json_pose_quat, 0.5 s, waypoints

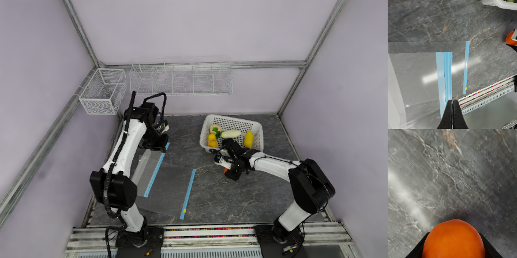R 288 -130 36, 21 15 -97, 86 -49 11, 57. L 303 205 239, 2 -29 -96, -26 -93 27, 3. Camera -116 78 886, 64 -2 -77, -2 -100 0
{"right": {"position": [0.288, -0.130, 0.036], "rotation": [0.010, -0.854, -0.504, -0.129], "gripper": 0.057}, "left": {"position": [0.303, 0.205, 0.239], "rotation": [0.142, 0.981, -0.126, 0.030], "gripper": 0.003}}

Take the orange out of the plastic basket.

{"right": {"position": [0.284, -0.131, 0.027], "rotation": [0.009, -0.857, -0.501, -0.119], "gripper": 0.053}, "left": {"gripper": 0.000}}
